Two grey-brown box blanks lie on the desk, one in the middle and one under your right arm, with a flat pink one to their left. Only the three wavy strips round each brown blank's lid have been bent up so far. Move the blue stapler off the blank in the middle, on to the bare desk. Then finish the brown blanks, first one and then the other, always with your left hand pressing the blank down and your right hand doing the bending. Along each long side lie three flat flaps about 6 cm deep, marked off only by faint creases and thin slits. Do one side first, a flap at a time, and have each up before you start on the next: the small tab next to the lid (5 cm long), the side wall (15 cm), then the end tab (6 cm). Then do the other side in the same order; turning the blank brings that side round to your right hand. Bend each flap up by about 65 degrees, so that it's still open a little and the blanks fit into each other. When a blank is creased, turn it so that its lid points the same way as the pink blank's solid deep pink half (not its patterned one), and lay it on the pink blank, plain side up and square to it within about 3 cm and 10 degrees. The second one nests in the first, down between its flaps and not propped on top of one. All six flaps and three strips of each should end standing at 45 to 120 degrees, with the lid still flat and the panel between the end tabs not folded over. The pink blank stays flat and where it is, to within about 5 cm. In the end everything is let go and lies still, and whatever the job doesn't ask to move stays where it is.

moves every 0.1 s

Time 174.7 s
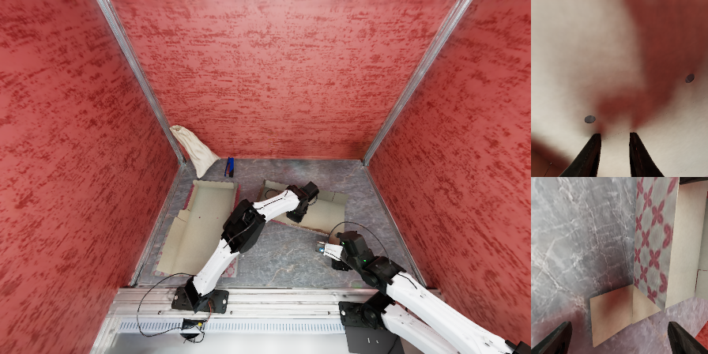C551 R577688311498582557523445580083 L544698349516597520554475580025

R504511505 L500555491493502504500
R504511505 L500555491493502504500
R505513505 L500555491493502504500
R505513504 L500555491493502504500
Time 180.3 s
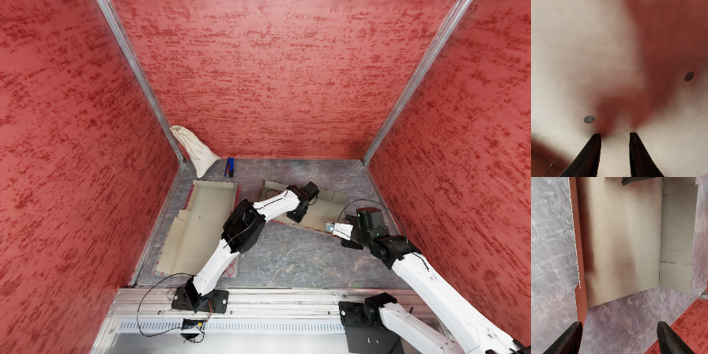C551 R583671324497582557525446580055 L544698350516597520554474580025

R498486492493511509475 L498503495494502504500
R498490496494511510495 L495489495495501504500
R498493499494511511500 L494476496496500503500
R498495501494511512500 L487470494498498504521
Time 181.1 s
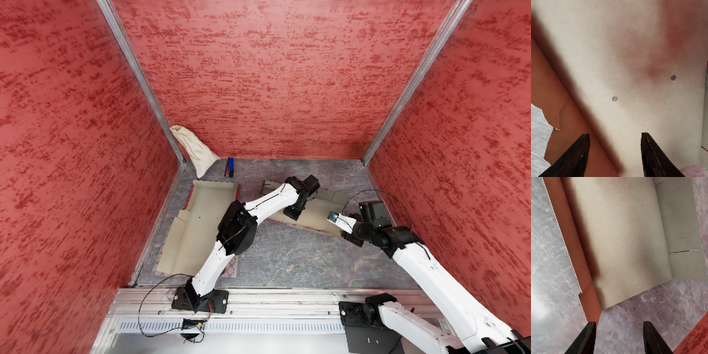C551 R583669325492587549549461578040 L535683346505598519552481583045

R496493504496510513500 L460485486503490508500
R495493505495511513500 L461499488503490508500
R494492505495511514500 L465507491504490507500
R495492505495510513500 L472512495505491506500
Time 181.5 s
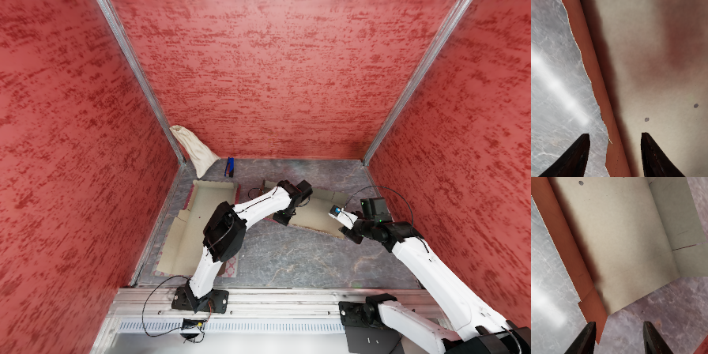C551 R583669326488588546561470574040 L521683339492598520547486587045

R495492504496509512500 L484515501505493503500
R495493504496508511500 L494515505505495500500
R495493503496507510500 L499515507505496498500
R495493503497506509500 L501512507504497498500
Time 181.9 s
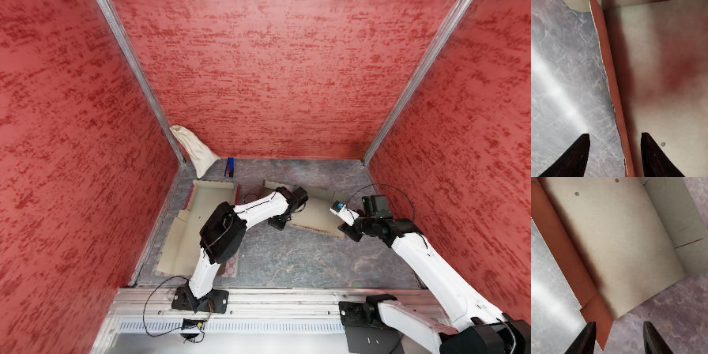C551 R583670327483588544568478570040 L516689338486597522544487589045

R495492502498505507500 L503508507504497497500
R495492502498505507500 L505506508504498497500
R496492503498505506500 L504507507503498497500
R497493503498505506500 L505507506502499497500
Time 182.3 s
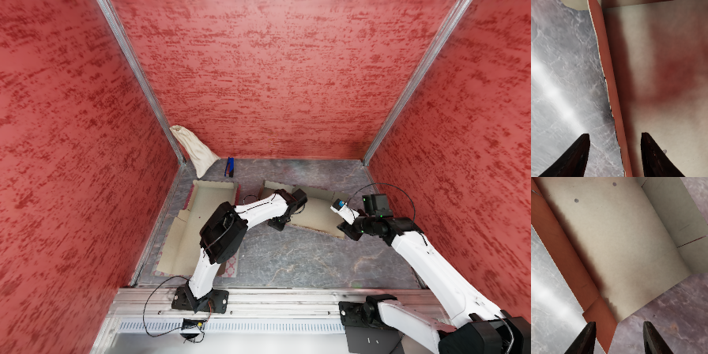C551 R582670328481588543572483567040 L516691339486596523543485589045

R497493503498504506500 L505509506502499497500
R497493502498503505500 L505508506
R497492502499503505500 L504507505
R497492502499503504500 L504506505
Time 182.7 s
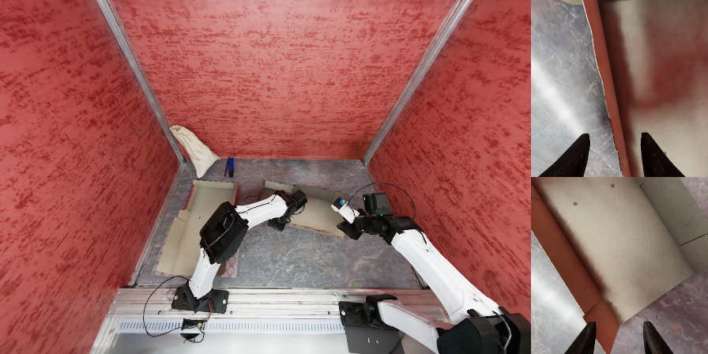C551 R582670328479588542574486566040 L516692339487596525543483589045

R497492501499502504500 L503506505
R497492501499502503500 L503505504
R498494501 L503505504
R499497499 L502505504
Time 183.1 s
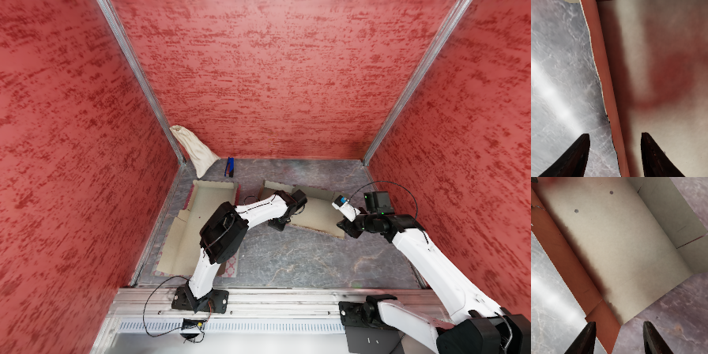C551 R581668329478588542575488564040 L516692340488596525543482589045

L502505504
L502505503
L501505502
L500505500
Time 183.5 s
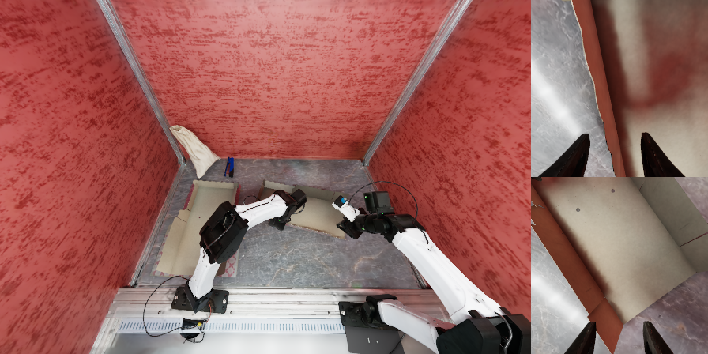C551 R581668328478588541576489564040 L517692341489596526542481589045

L500505500
L500505499
L500505499
L500503499
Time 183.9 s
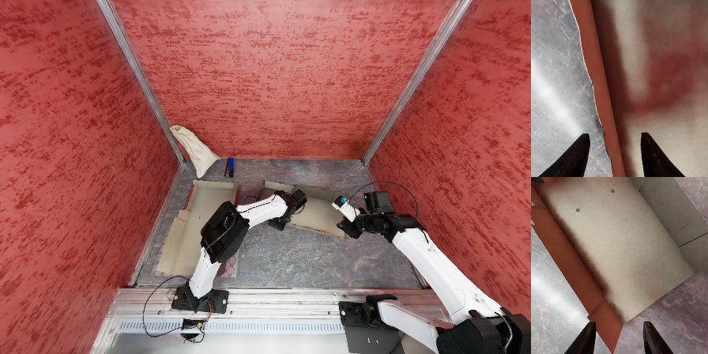C551 R581668328478588541576489564040 L517693341488596525542482589045

hold
hold
hold
L498499499501500499479
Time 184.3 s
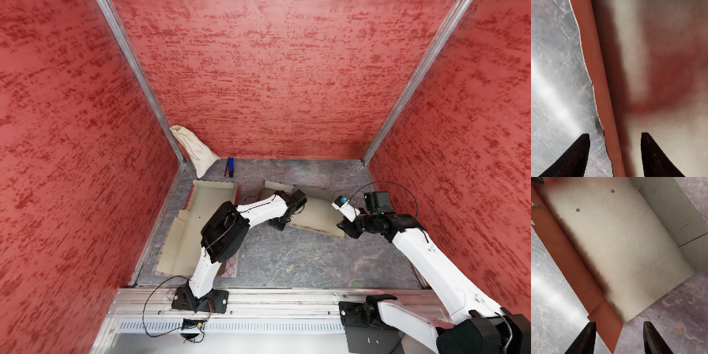C551 R581668328478588541576489564040 L517694341488596525542482589045

L496500499503500498479
L496499499503500498466
L499493501504500498476
L503485505504500497492
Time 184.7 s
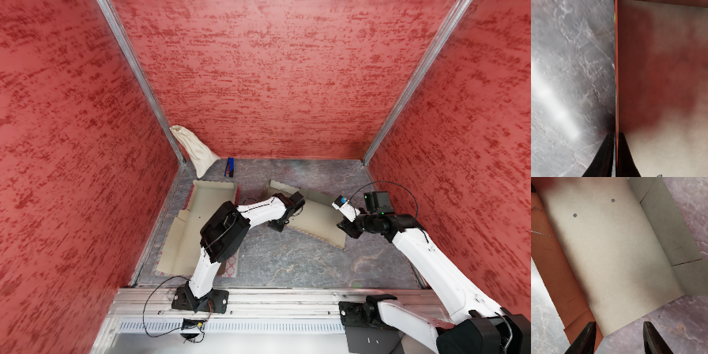C551 R581668328478588541576489564040 L516697340488596526541481589002

L501488499
L501488499
L501488499
R499501502500501501500 L497487501502503499499
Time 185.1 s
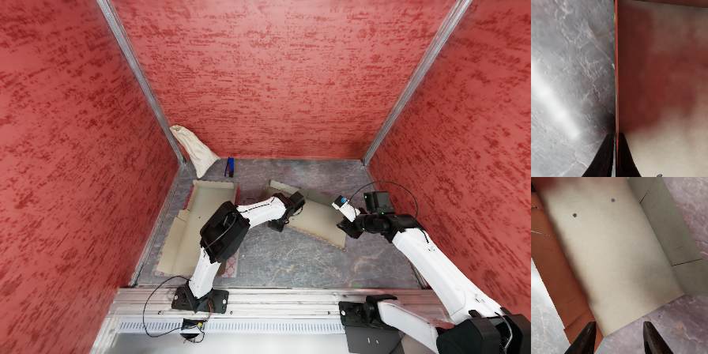C551 R581668328478588541576489564040 L515696340488596526541480589002

R497501503499502503500 L494486504501505499499
R494503507498506507500 L487489509500511500499
R491503510496509511500 L481492513498516501499
R487503514495513516500 L474496517497522502499
